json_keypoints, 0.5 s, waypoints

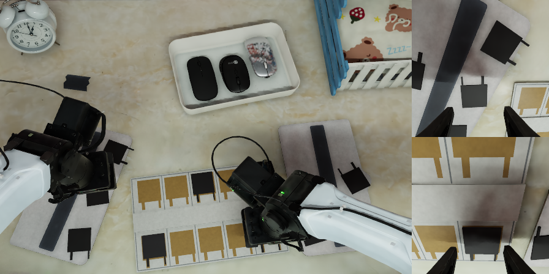R 168 -113 28, 1 2 -100, 12 -99 -2, 53. L 262 224 59, 15 -4 -99, 14 -99 7, 58. Camera 10 13 868, 39 -1 -92, 0 -100 1
{"right": {"points": [167.7, -115.0, 147.7, 163.9, -76.5, 28.5, 172.8, -148.5, 27.0]}, "left": {"points": [243.9, 229.2, 177.5, 267.4, 185.2, 61.6, 256.1, 262.5, 56.4]}}

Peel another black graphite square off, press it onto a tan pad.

{"right": {"points": [169.4, -114.2, 160.3, 173.5, -91.3, 41.7, 177.2, -120.8, 39.9]}, "left": {"points": [244.5, 229.3, 178.2, 268.1, 184.6, 62.6, 257.1, 261.8, 56.9]}}
